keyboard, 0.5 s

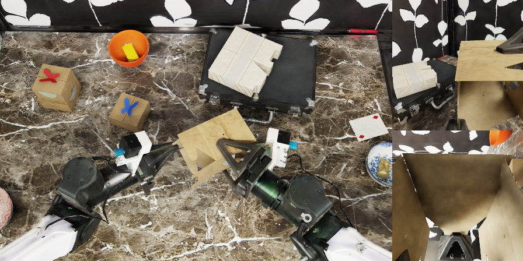R 40 724 268, -77 3 64, 2 100 -3, 83. L -63 726 281, 86 2 50, 50 -1 -86, 2. Camera 939, -2 92 40, 100 2 0

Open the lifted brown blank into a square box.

R> r1 w1 x3 L> d1 s1 x2
